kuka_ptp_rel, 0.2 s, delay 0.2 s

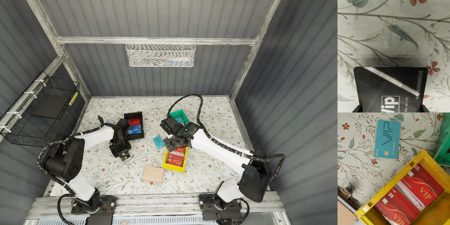R joints 46 83 70 -53 8 15, 244 -73 170, 36 20 -91, 50 -87 1, 0. L joints -20 98 56 -49 0 -55, 260 207 31, -1 0 -100, 56 -83 -1, 53. Camera -131 -49 871, 64 -2 -77, -2 -100 0

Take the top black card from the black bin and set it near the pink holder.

L: PTP_REL {A1 -0.13, A2 0.51, A3 -0.50, A4 1.04, A5 0.00, A6 -0.13}
L: GRIP(50.9)
